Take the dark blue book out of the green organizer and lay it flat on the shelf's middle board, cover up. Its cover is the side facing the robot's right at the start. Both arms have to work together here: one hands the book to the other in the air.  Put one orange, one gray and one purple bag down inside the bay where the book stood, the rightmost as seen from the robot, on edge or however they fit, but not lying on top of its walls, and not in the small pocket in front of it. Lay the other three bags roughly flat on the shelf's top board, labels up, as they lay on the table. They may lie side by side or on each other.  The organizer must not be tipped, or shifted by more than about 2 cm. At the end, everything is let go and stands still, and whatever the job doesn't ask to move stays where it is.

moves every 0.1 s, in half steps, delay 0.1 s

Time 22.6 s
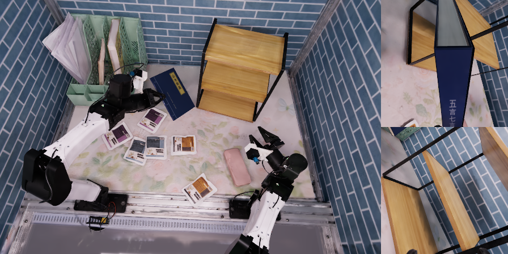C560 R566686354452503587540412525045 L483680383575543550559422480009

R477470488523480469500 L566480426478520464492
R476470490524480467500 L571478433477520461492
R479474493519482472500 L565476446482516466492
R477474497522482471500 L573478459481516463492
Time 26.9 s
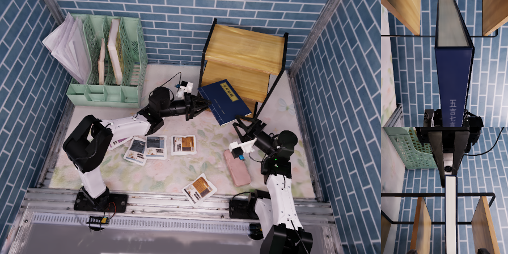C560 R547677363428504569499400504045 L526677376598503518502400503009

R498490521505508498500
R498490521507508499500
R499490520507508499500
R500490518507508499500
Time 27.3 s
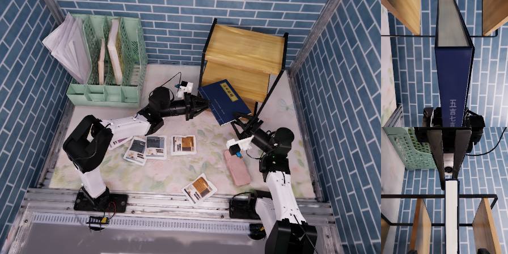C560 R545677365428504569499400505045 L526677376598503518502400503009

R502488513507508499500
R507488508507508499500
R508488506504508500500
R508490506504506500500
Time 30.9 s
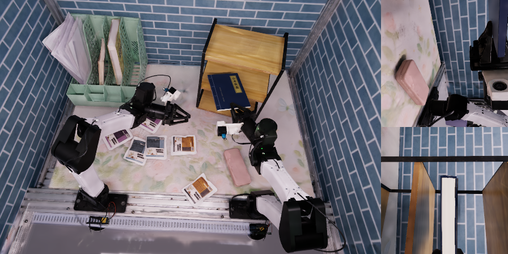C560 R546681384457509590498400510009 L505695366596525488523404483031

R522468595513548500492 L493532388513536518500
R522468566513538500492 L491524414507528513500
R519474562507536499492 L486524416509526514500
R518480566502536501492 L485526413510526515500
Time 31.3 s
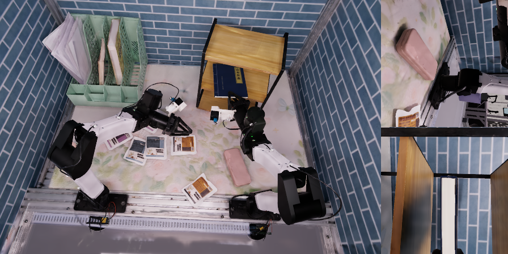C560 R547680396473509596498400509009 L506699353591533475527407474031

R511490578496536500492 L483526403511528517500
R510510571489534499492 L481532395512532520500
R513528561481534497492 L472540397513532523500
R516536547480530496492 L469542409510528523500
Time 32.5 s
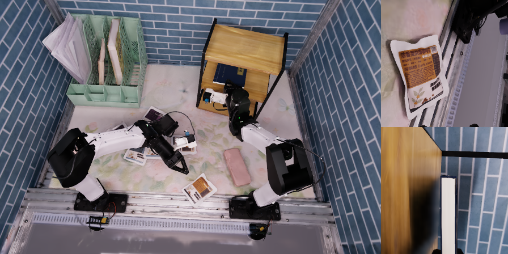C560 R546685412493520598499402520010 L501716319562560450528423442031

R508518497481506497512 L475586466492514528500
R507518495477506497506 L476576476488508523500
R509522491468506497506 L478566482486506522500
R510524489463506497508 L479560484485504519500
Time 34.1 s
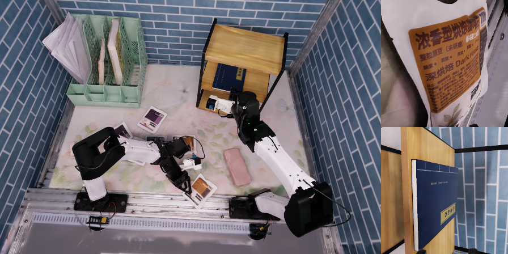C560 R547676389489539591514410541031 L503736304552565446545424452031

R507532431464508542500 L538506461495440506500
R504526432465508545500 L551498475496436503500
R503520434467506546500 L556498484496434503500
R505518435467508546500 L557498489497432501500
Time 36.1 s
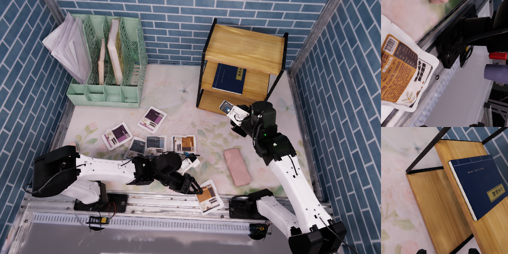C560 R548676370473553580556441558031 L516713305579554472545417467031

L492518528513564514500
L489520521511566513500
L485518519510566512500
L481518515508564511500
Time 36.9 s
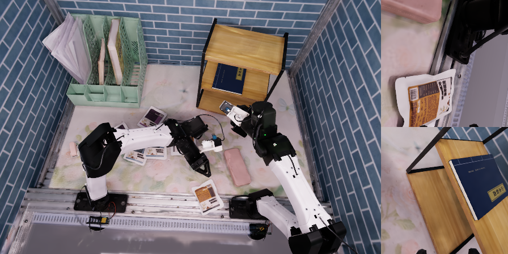C560 R548676370473553580556441558031 L522714321553567447523429433031

L460512495494538511500
L463510494491530509500
L468508497491526509500
L470508500491522509500
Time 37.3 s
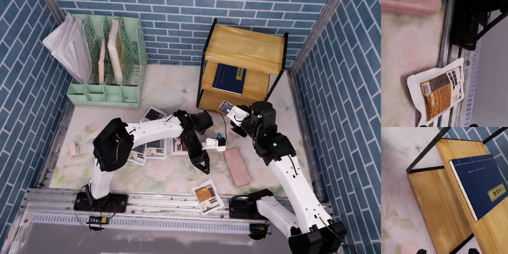C560 R548676370473553580555441558031 L521715324543569442513432428031

L472506501491520509500
L474508502493520510500
L473508499490514511500
L471510494490510511500
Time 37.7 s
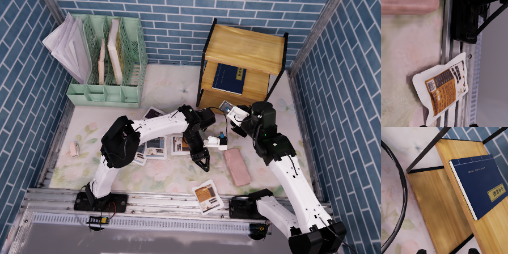C560 R548676370473553580556440558031 L521715326539569439505433426031

L470510489489504512500
L473508491490502511500
L477508492490502511500
L477508492490502511500
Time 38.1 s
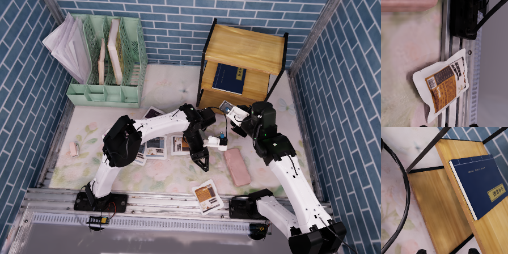C560 R548676370473553580556440558031 L520715326537569438505432427031

L481508492493500510500
L488506493494500508500
L494502495
L496502495
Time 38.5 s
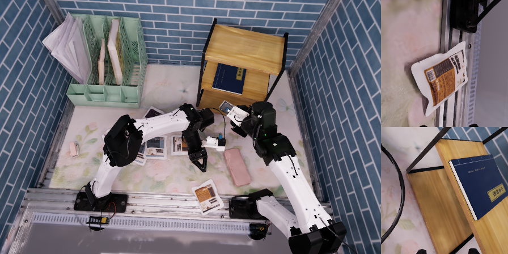C560 R548676370473553580556440558031 L517716325534569436507430429031

hold
hold
hold
L489522487495488502500
L475546474490478506500
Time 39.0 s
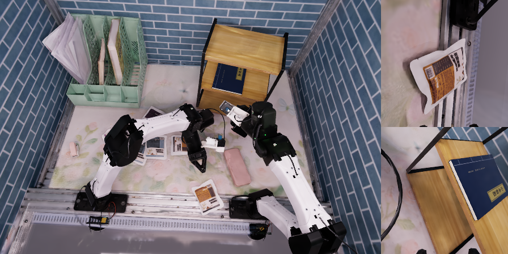C560 R548676370473553580556440558031 L517717324533569435509430429031

L477540475490478506500
L490524481495474502500
L504514488497472494500
L502522488494478499500
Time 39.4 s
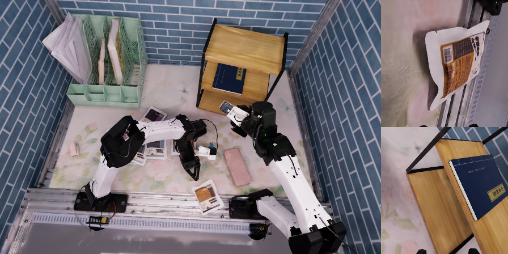C560 R548676370473553580556440558031 L509728319533568434524426437031

L510528494492484503500
L520522504496490500500
L515528501494494503500
L510528498493496505500
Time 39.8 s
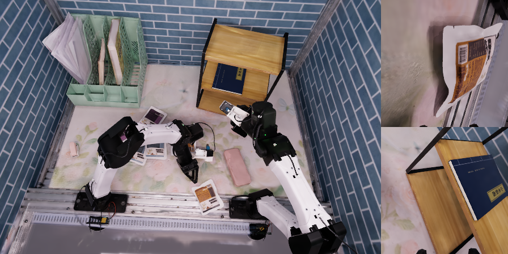C560 R548676370473553580556440558031 L509733318535567434530426440031

L508524497493496505500
L512514499
L512512502
L514512494
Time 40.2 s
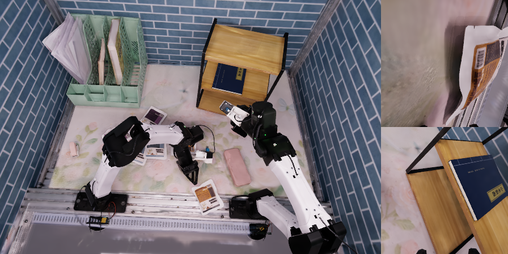C560 R548676370473553580556440558031 L509735317534565432532424444031

L516514486
L520514479
L520514470
L520514463
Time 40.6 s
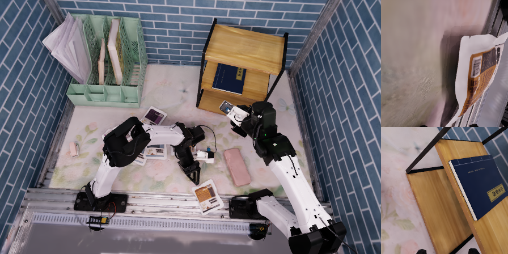C560 R548676370473553580556440558031 L512735316536564432532423445031

L516514461
L514514464506500505500
L512514464506500505500
L506514476509500505500
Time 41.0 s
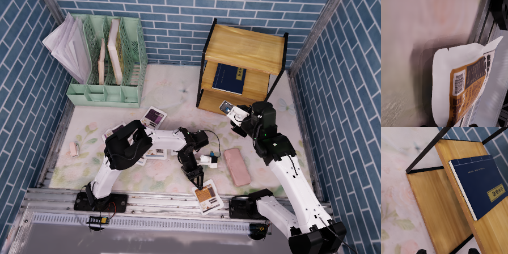C560 R548676370473553580556440558031 L515735311536562430531421446030

L499512484509500505500
L495510493511498506500
L494510495511500506500
L494510495511500506470
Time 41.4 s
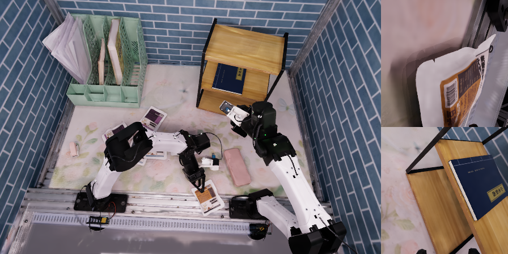C560 R548676370473553580556440558031 L516735309537562430531421447030

L494510495511500506470
L496506495507500504486
L494514499512502507488
L494516499512502507489
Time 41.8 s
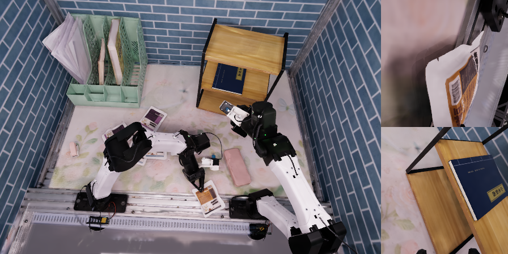C560 R548676370473553580556440558031 L516734308537560429531420449011

L493518501512502507490
L492518503512502507490
L493498505513500500490
L492478507514500496490
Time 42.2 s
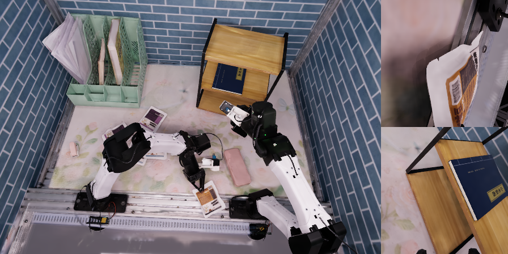C560 R548676370473553580556440558031 L516734308537562431530421446011

L491438509517500484490
L491404513519500476490
L494380520519498467491
L500366521519498460493
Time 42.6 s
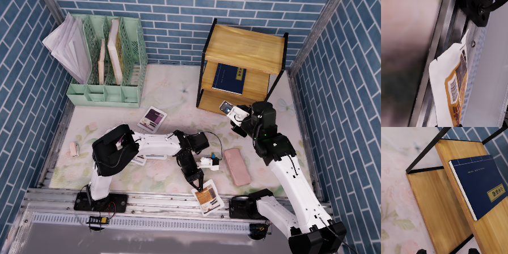C560 R548676370473553580556440558031 L514725309541568440525428435007

L506390510505500464493
L507420504496502473494
L507450499490504481494
L507460499486504484494
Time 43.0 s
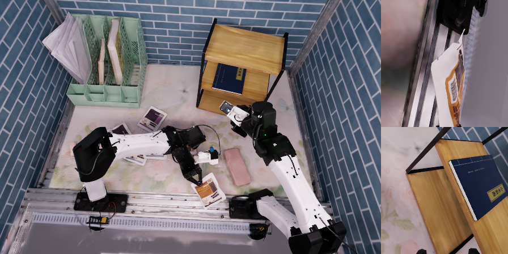C560 R548676370473553580556440558031 L514717310547570446520432429007

L508460497486504484494
L508458497484504483494
L509458496484504483494
L511460492485504485494
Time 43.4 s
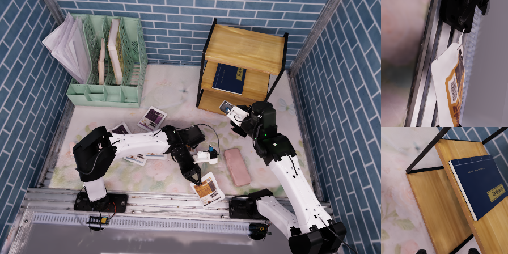C560 R548676370473553580556440558031 L514717312547569446519432430006

L512462486487504486494
L512466486489504487494
L508474489491504491494
L506480492495502493494
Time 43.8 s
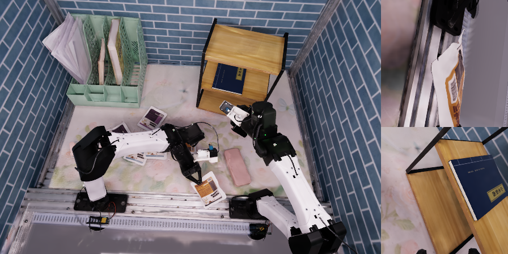C560 R548676370473553580556440558031 L515714310549565442516428433006

L504486497
L501494498
hold
L500504500
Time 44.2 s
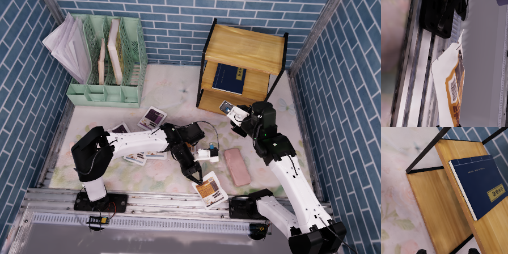C560 R548676370473553580556440558031 L515711310550563441513426434006

L501504503
L500504500
L500504500
L499504502
L499504502
L500504500
L500504500
L481496524506488505494
L461488545512478511495
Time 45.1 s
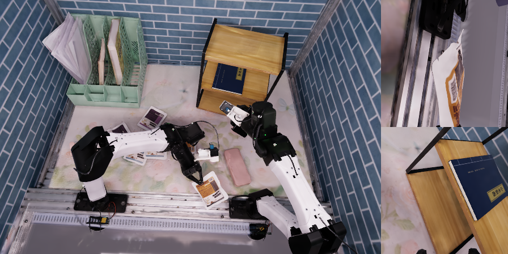C560 R548676370473553580556440558031 L515711310551563441514427434006

L451484555516474513495
L440484563518470518495
L435494563516468522495
L434504558514470525495
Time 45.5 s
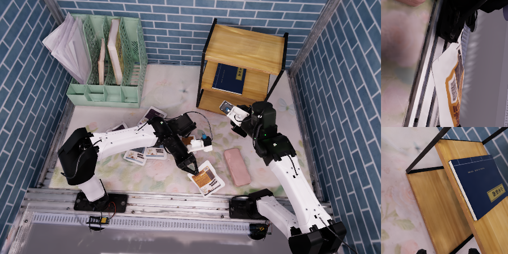C560 R548676370473553580556440558031 L509705320558568455524433430006

L430504560513468527495
L429502562515468528495
L433500560516470526495
L435496563518470525495
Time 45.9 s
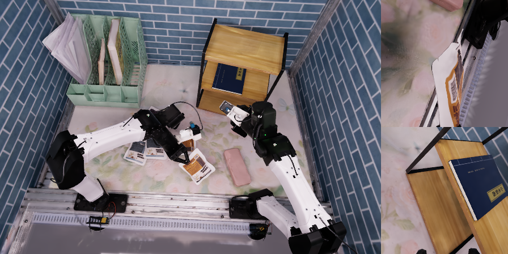C560 R548676370473553580556440558031 L500703330557576469541441430006

L435490568519470524495
L440486568520470522495
L438482571520470522495
L435482572522470523495
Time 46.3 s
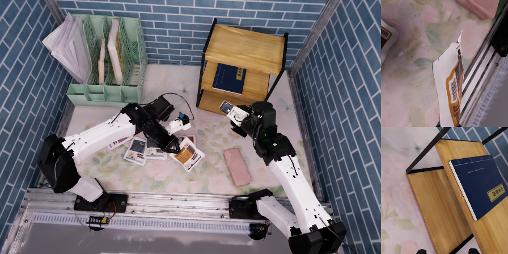C560 R548676370473553580556440558031 L492700339554583485555451432006

L436484570520472522495
L433482571521470525495
L433480571521470525495
L434480569522472523495
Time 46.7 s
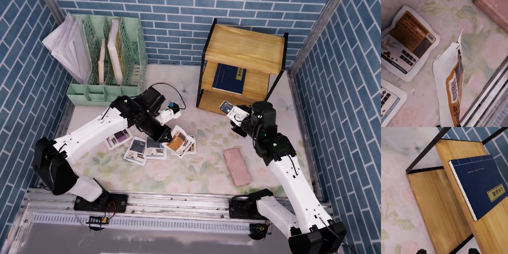C560 R548676370473553580556440558031 L484696350548588500568463436006

L430480569524472524495
L427480570524470524495
L430478569524472524495
L429476571525470522495
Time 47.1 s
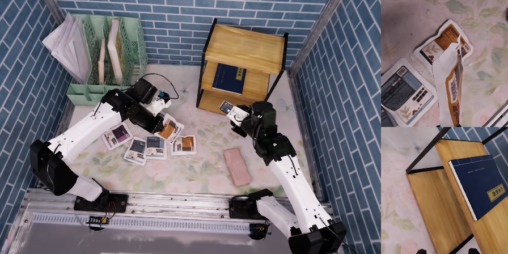C560 R548676370473553580556440558031 L475693360540590516578476443006

L426476572525470522495
L428476568525472522495
L426474572525470522495
L427474575525470522495
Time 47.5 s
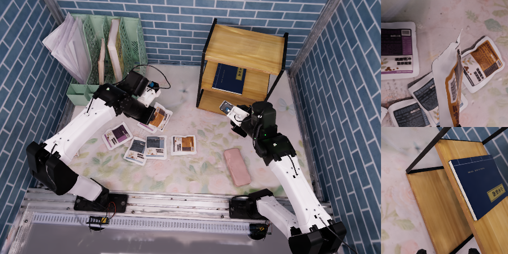C560 R548676370473553580556440558031 L466689370530591530587487452006

L431476572525470522495
L432482577525468522495
L433486585525468522495
L438488583524468519495
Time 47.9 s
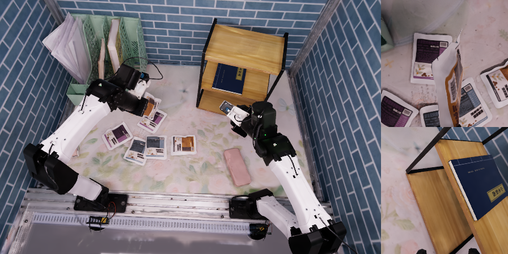C560 R548676370473553580556440558031 L457685379518588543593499463006

L439492590524466519495
L440494593525464522495
L445494588524466519495
L445494593526462520495
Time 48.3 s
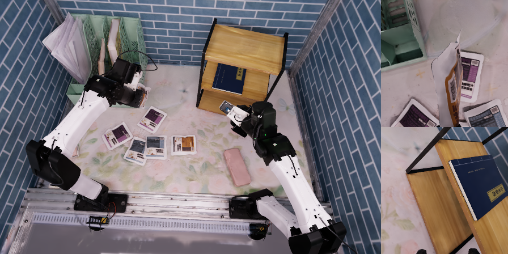C560 R548676370473553580556440558031 L449685389505585553597509477006

L443494596526460520495
L448494590525464517495
L448498595525462517495
L447498596524462519495
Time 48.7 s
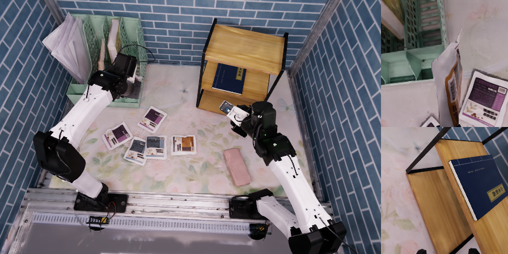C560 R548676370473553580556440558031 L443685400492579560598516492006

L452498597522462518495
L460502601519468515495
L467504602516474513495
L471504607514478512495
